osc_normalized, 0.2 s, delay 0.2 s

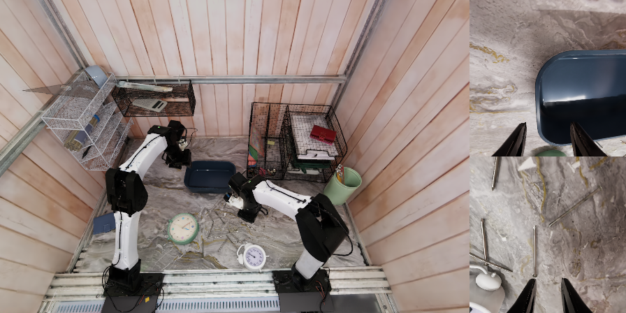R 228 -126 63, 3 0 -100, 86 -51 3, 26. L 454 161 118, 11 -17 -98, -4 -99 17, 45. Camera -119 -63 882, 63 -1 -77, -2 -100 -1

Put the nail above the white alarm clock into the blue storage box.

[0.003, 0.002, -0.003, 0.001, 0.000, 0.004, 0.45, 0.000, 0.002, -0.004, 0.000, 0.001, 0.004, -0.02]
